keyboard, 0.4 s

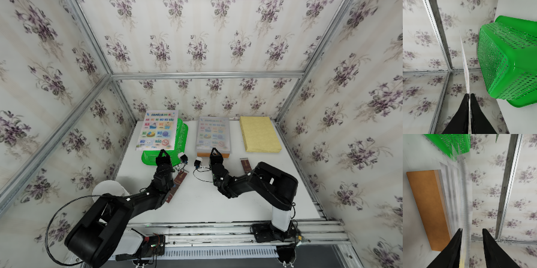R 70 664 436, -8 8 99, 3 -100 8, 35. L -201 609 399, -29 6 96, 0 100 -6, 2. Camera 786, 0 76 65, 100 0 0

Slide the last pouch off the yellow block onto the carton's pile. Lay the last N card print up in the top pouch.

R> d1 z2 L> x2
